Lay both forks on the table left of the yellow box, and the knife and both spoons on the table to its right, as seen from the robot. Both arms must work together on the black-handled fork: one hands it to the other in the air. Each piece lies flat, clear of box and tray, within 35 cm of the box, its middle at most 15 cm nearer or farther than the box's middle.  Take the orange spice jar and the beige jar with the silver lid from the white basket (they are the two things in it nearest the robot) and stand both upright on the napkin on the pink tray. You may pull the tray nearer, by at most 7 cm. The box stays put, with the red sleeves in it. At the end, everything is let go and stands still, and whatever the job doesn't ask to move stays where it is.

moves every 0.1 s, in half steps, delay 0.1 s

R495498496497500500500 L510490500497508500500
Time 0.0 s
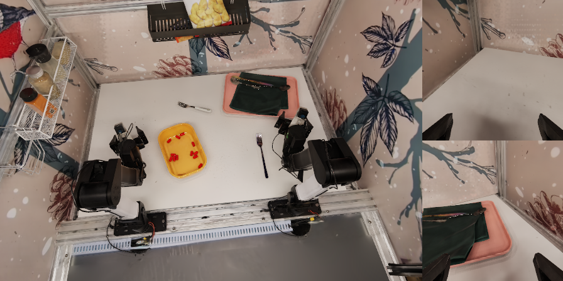C562 R587710392530517594594508468088 L406711375458522588590499543088

R489496492492498501500 L521482498493514500500
R482488484485498504500 L541460498486528502500
R473480480481498506500 L558446498480540503500
R466482475474498505500 L580440499470554503500
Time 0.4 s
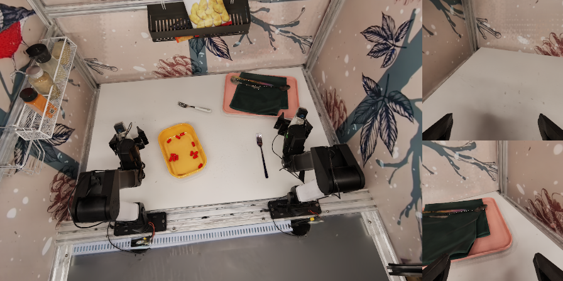C562 R585708390528521594595507470088 L409707374464524590593500537088

R464496471464498506500 L597450497460564503500
R461508462452498505500 L617462489449576505500
R460514453448500504500 L634472479439586505500
R457514444442500505500 L645478472439590505500
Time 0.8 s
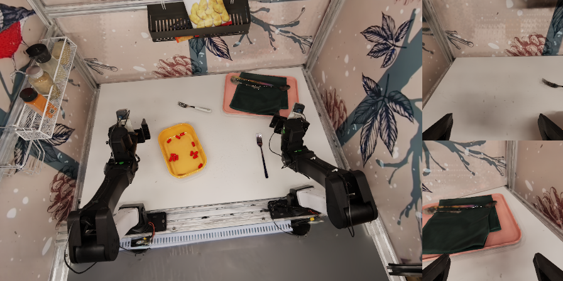C562 R577702387523532592596508473088 L421691376490533594599504509088

R456516435439500505500 L646480463440590503500
R453516426433500503500 L623498461449574502500
R449514418430498504500 L597510462456560502500
R438514405422498505500 L558518465469538502500
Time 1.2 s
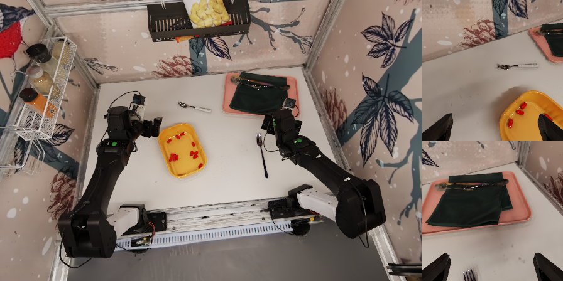C562 R566699381516555582597506477088 L441684375524554581595504469088

R431518395415496505500 L533510475483522500500
R427524387411494507500 L517500483493512500500
R430526382412496505500 L513492492498508499500
R451526395426498503500 L510486497503508500500
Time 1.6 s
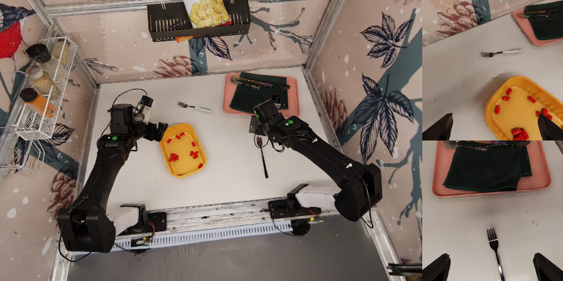C562 R551698371508581558598503483088 L445687371532563571591500459088

R467520409439500502500 L510484500504506498500
R491514434460502500500 L509482502504506498500
R502504457476504499500 L506484502
R506500472487502498500 L502490501
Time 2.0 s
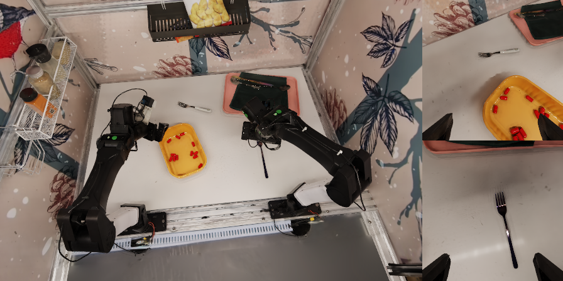C562 R545701361505594534599501484088 L446686371534562571590500457088

R503496482492502497500
R503494490
R502492491
R502494494
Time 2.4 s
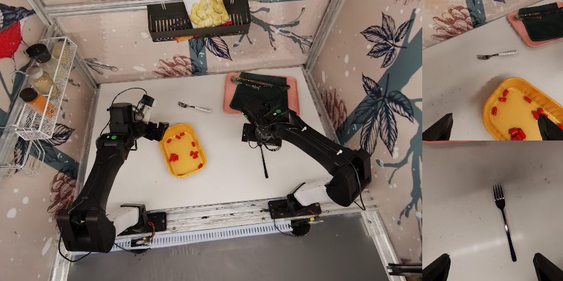C562 R545701359506595531598500483088 L447685371535561571590500456088

R504498495
R502500497
hold
hold
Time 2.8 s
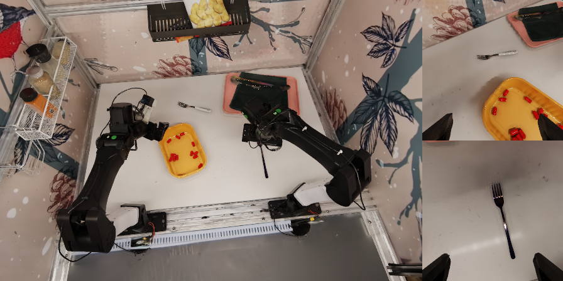C562 R545701358507595530598499482088 L447685371535561571590500456088

hold
hold
R507522508494494501475
R515544513486486502475
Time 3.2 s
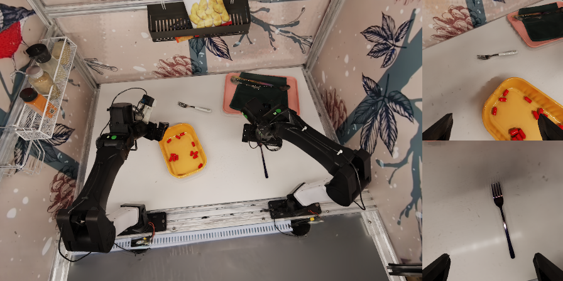C562 R545701358507595529598499483082 L447685371535561571590500456088

R527588520472474502463
R537624524460464500475
R530634520459458502487
R517626517464456508500
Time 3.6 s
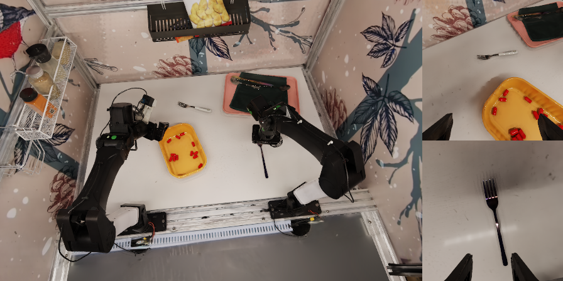C562 R551713361507599514599495489039 L447685371535561571590500456088

R505598511477464511500
R500580510487472511500
R496562505494480508500
R499554502498486506500
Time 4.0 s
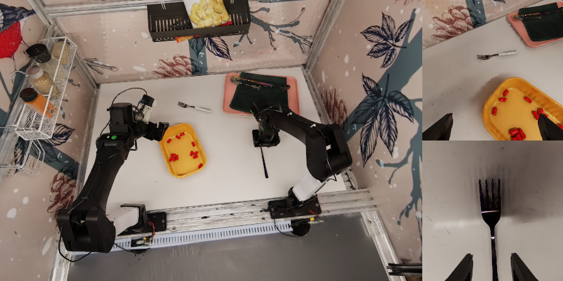C562 R553729363503600501600497504039 L447685371535561571590500456088

R501544498499492504500
R504540498499494504500
R505532496
R506530495
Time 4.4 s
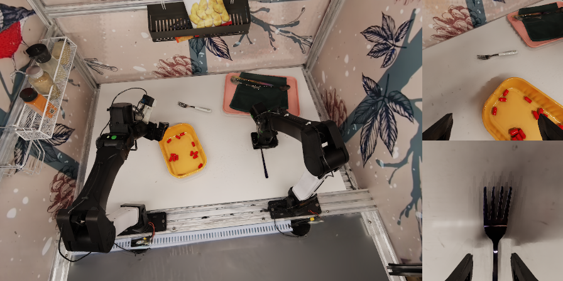C562 R552734364502600502600498508039 L447685371535561571590500456088

R506524492
R506520492
R507516490
R508514489
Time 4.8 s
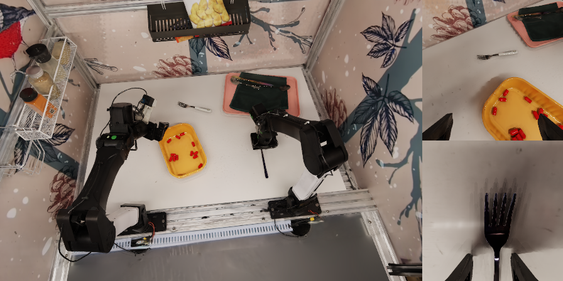C562 R552736364501600503600498508039 L447685371535561571590500456088

R509514487494498501500
R509514487494498501500
R508512489
R505508494
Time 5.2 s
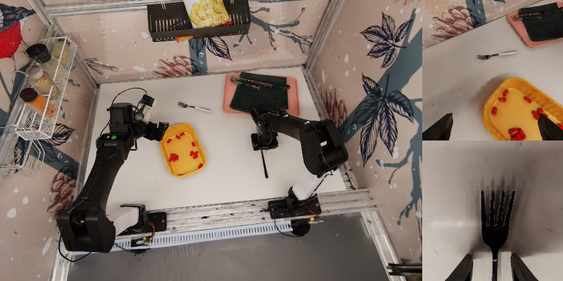C562 R553737364501600502600499509039 L447685371535561571590500456088

R501504496
R501504496
R501504496
R501504496
R501504496
R501504496
R501504496
R502504494
R502504494
R502504494
R502504494498500499461
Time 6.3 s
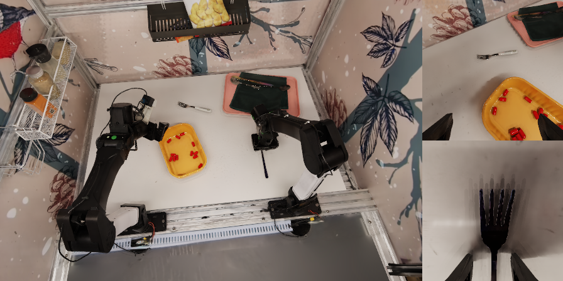C562 R553737363501600501600499509039 L447685371535562571590500456088

R502504494498500499461
R502504494497500498485
R502504494497500498494
R502504494497500498494
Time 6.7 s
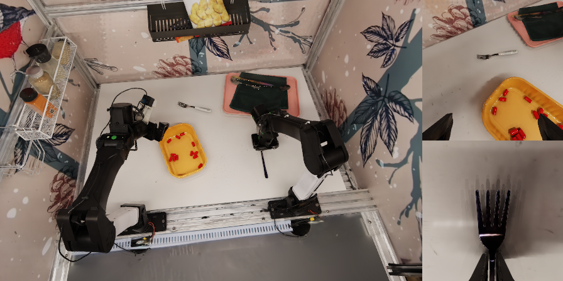C562 R553737364500600502600499509007 L447685371535562571590500456088

R501504496497502498494
R501478496 L523498489502502501491
R499450494496504499494 L547496477503504500491
R486406499497530500494 L585492458504508498479
R470364510500554503494 L607486449505508496484
R453350523508578503494 L622488446506506495479
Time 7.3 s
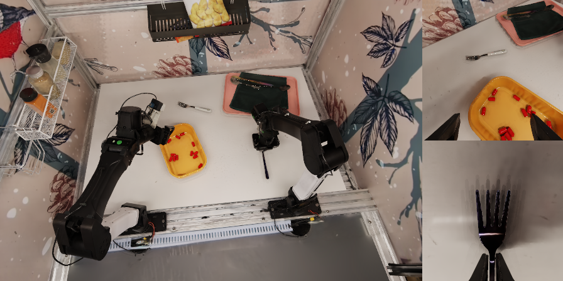C562 R553732362502600497600498503007 L457685365540561568586500449068

R448356517508594503494 L625494445505502494486
R453376503503602502494 L624502449506500492484
R460388498499604502494 L623506454509496492491
R470412498497588500494 L624512459509494492490
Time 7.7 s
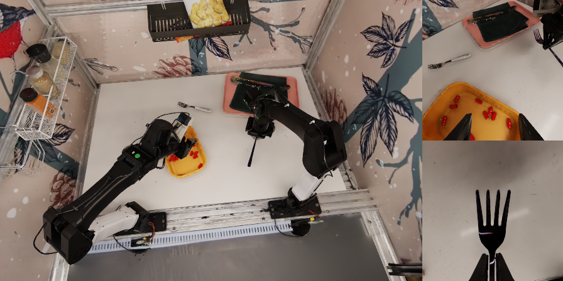C562 R544714367500600501593500464007 L482686351551560562578499437044

R478434496497572500494 L626518463509494492495
R490456490498548499494 L620522469510494490500
R496466492500530500494 L613520474511494488500
R497468498504516501494 L589510486512492487500
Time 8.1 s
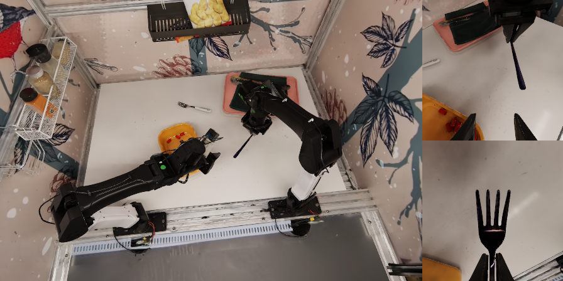C562 R540707367501600498578498437007 L503692340556559558572500431037

R495470504506510502494 L570502496509490487500
R494470505508506503494 L538488508509488487500
R492470507508504503494 L521482515508488489500
R494474505508502503494 L513480517507490490500
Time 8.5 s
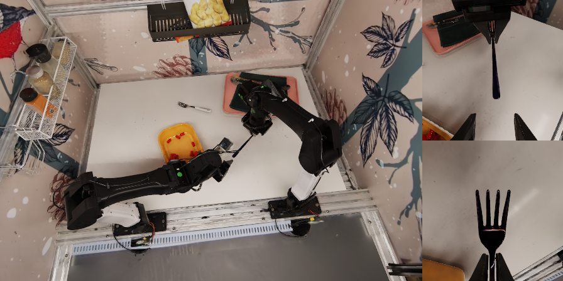C562 R540707367501600497574497433007 L513695336557557559572501430037

R498480503 L511484515506492492500
R500488500 L511488513505494494500
R502488501 L509488512504494495500
R502490501 L508492509502494497500
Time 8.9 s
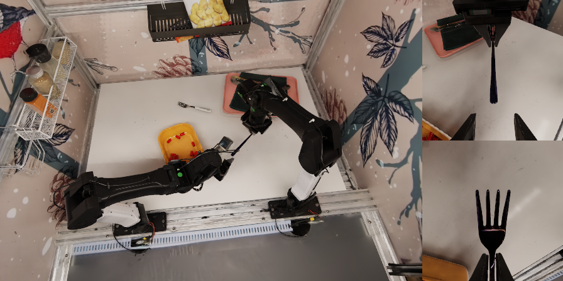C562 R540705367501600498574498433007 L513694337557554562573500432037

R502490501 L505492506
R502492501 L506488505
L505488504
L503492502
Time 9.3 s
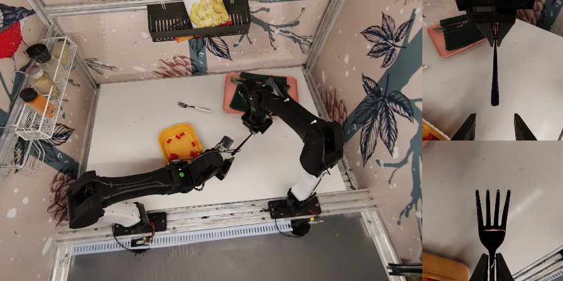C562 R540704367500600500574500433007 L514694338556554563575500434037

hold
hold
hold
L514516515
L529530531500504500500
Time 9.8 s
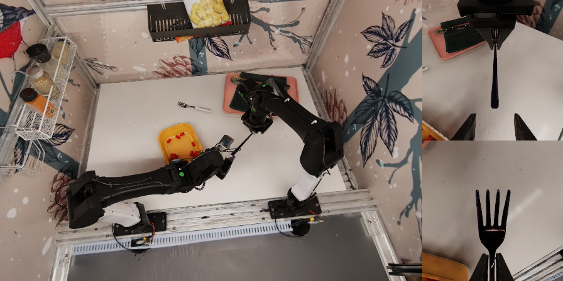C562 R540703367500600500574500433007 L515693338556553564575500434037

L545544548
L550544557
L551528549501506496500
L549512538503508492500
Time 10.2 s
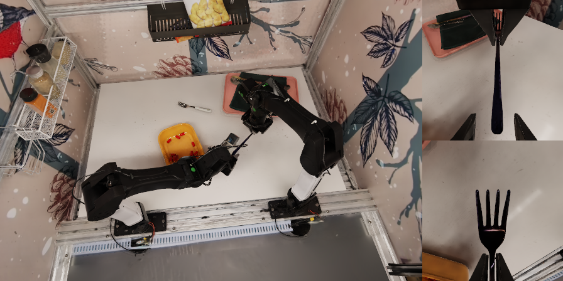C562 R540703367500600500574500433007 L520702345554556563576501435037

L533498522503508492500
L520492510505508494500
L508492503502506497500
L504494501
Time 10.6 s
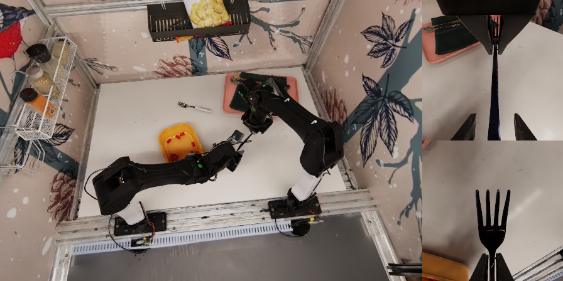C562 R540703367500600500574500433007 L524703349556554563575500434037

L503498500500504500463
L503500500500504500463
L502500501500504500485
L502498501500504500490
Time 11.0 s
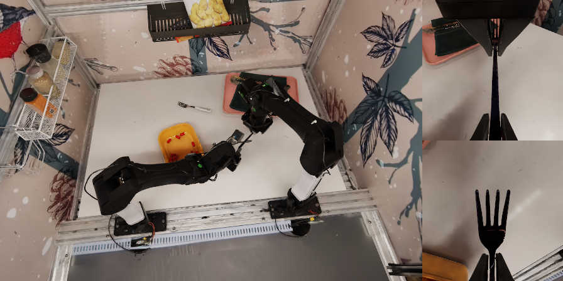C562 R540703367501600500574500433007 L525703349556553563575500434011

L502498501500502500490
L503498500500502500490
hold
hold
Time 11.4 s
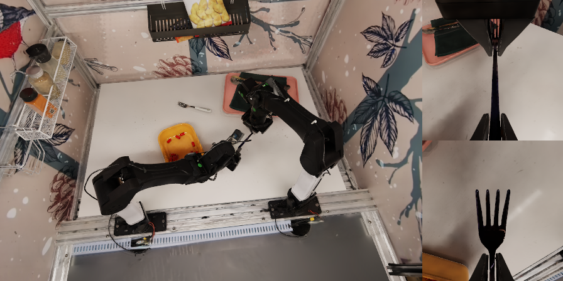C562 R540703367501600500574500432007 L524703350556553563575500433011

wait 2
R498502499497500500536
R498502499497500500536
R498502499497500500524
L497504500
L496506499
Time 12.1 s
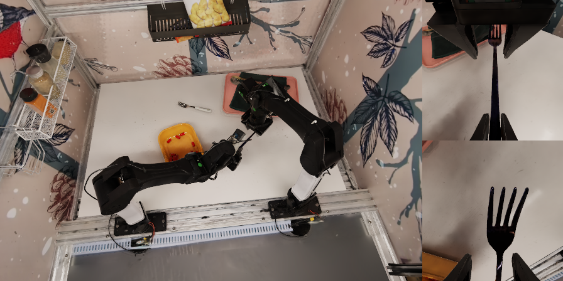C562 R540703367500600501574500432041 L526702349558553562573499432011

L494506501
L494506501
L494506501
R506480505 L494506501
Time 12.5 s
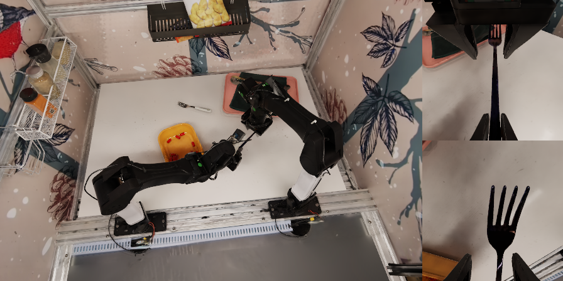C562 R540703367500600500574500432041 L526702349558553562573499432011

R512454511 L494506501
R548448535503490500500 L494506501
R585458553502482497500 L496506499
R624494568500472493494 L472500497500496500490
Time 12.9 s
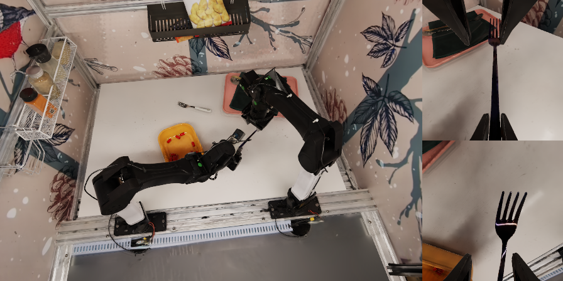C562 R541697371499600502575503434041 L525702349558553562573499432011

R636520578499462492494 L449496495499492502490
R634540581502452491494 L405484490498486499490
R630546590505446494500 L373460491501480496490
R625552597509444494500 L348454490502474494490
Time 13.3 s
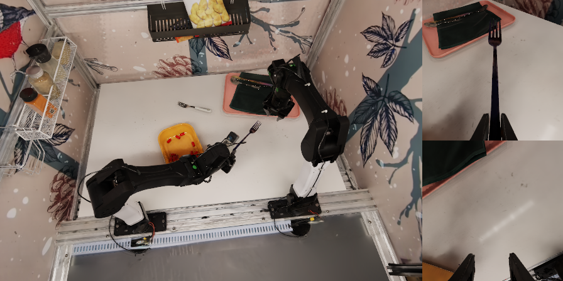C562 R563699383500600499582499443034 L516704348554555563576501435011

R623556603512444494500 L339464486501474496490
R621564602514444495500 L334486483497474500490
R621568602514444495500 L330502482495474506490
R615566597514448495500 L332510479492476507490
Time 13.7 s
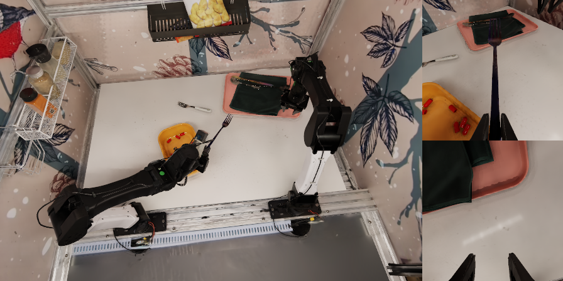C562 R583710396501600500593499462034 L491697347547551572585498447011

R606564592514450495500 L335516475492478507490
R580550574514460495500 L336522469491482508490
R560536557512466497500 L343526464490486510490
R534516535510478497500 L364530462487492511490
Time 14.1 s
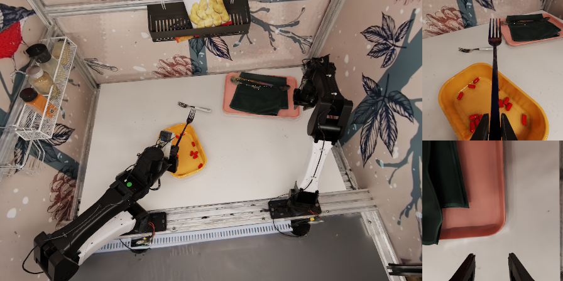C562 R599721407502600503598499481034 L461694347530549582594498466011

R518504526510486497500 L385532460486500509490
R511500515508492499500 L412538461485508507490
R509500514506496499500 L430534461488514503490
R509500512 L447528464493518500490
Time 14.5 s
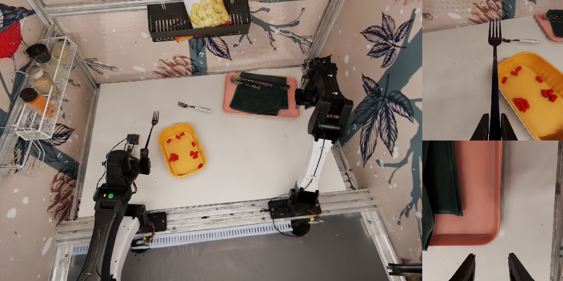C562 R602722410502600505599499489034 L433696344511553584599501486011

R509500512 L451524469497520498490
R507504508 L442528475500518497490
R506504505 L428534480502516497490
R505504504 L425550484507512498490
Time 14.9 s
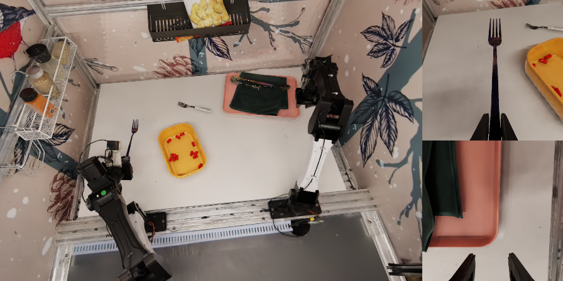C562 R602721411502600506599498490034 L414702339502559581600500497011

L424564492512510501490
L436576500515510506490
L438576507519506511490
L452558512521506515490
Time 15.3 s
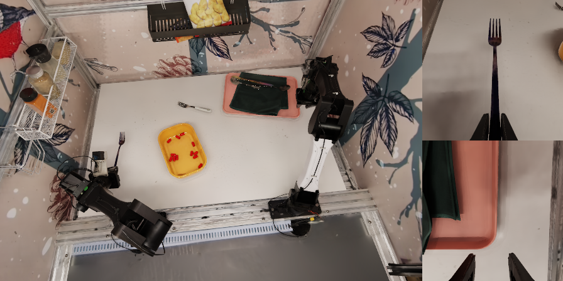C562 R603722411502600507599498490034 L399718335502563577600493504011

L461540516523506517490
L475518521523508519490
L483512520521510515490
L494506518519510511490
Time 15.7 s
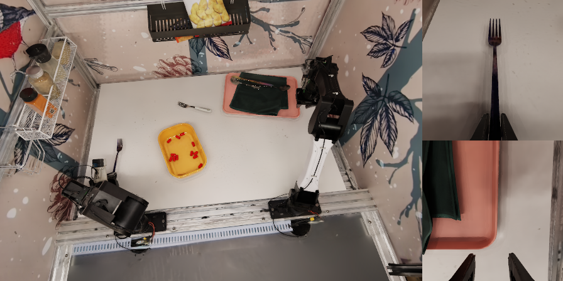C562 R603722411502600507599499490034 L394730334498562578600496505011

L499504514517508507490
L506500512516508505490
L509500512513508502490
L511502508511508498490
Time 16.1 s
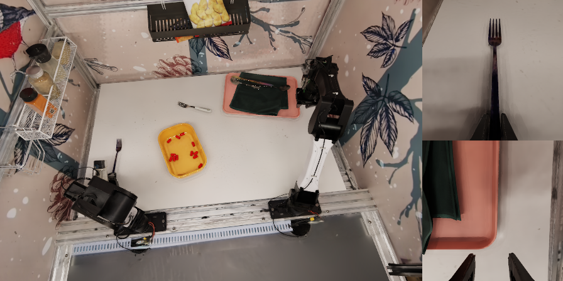C562 R603722411502600507599499490034 L392733335496560580600500504011

L514504505510506497490
L516504505508506496490
L519506501506506495490
L519504501505506494490
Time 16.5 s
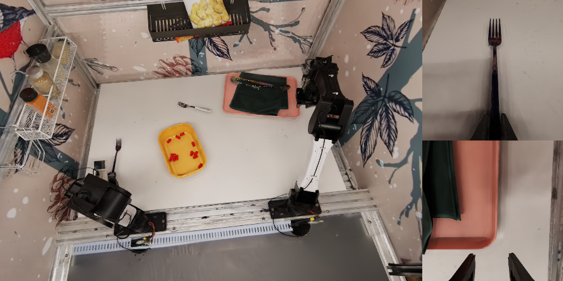C562 R603722411502600507599499490034 L391734336496558582600502504011

L520504500505506494490
L521502498503504492490
L521502498503504492490
L521502498503504492490
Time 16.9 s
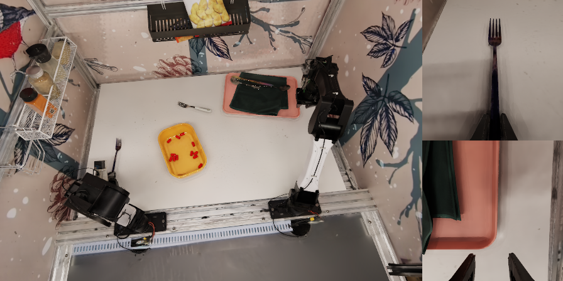C562 R603722411502600507599499490034 L390734337496557582600503503011

L521502498503504492490
L521502498503504492522
L518502499503504492522
L514502498502504494518
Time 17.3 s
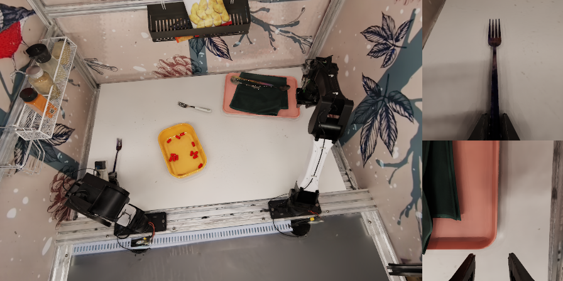C562 R603722411502600507599499490034 L392734337497556583600502502022

L508502499
L506502499
hold
hold
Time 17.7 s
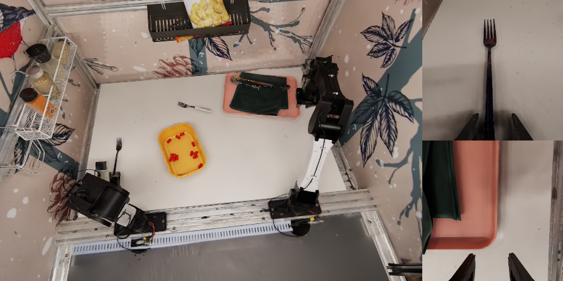C562 R603722411502600507599499490034 L393735336499555583600500501032

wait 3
L500484500
L500466500
L502432504498498499500
L496402512
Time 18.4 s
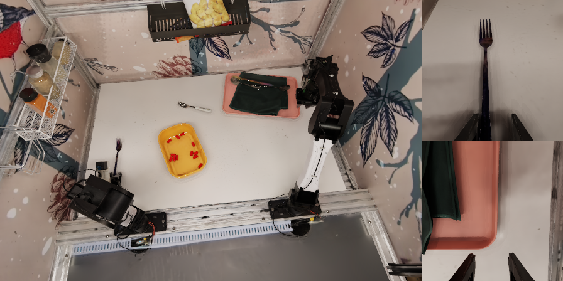C562 R603722411502600507599499490034 L395733336501556583600498501032

L512398534499488502500
L538416550496480492500
L560436564493470485506
L550442571493458482506
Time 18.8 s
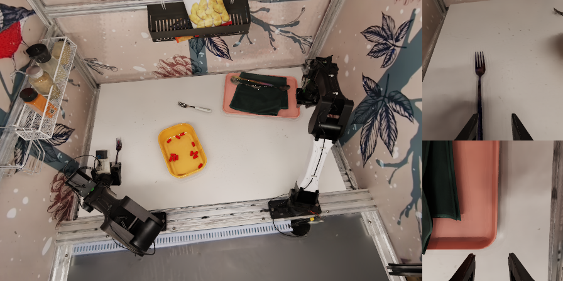C562 R603722411502600507599499490034 L401718342501555584600501498033

L541442580493446482506
L530430591498436489500
L532430608502428491500
L536432620508422493500
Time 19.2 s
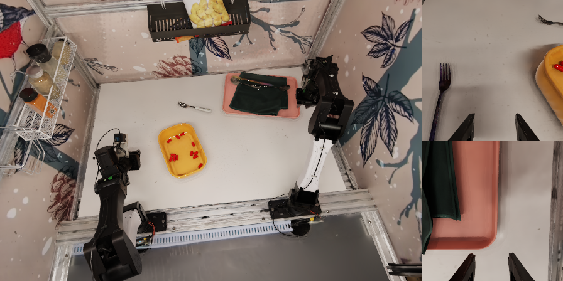C562 R603722411502600507599499490034 L419714354501564577600493504040

L542436632514418495500
L546434640521418495500
L554432643528420493500
L564438643529424491500
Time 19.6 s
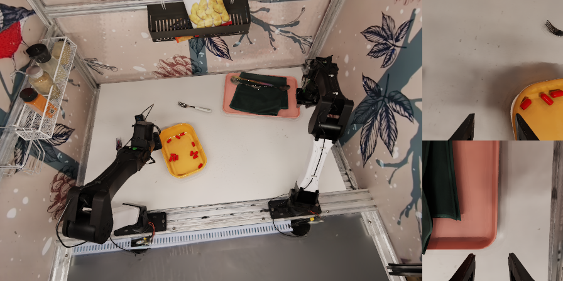C562 R603722411502600507599499490034 L435714372485572567596493528040

L572456635524428491500
L577468626519434491500
L575476617514438491500
L574480609512442491500
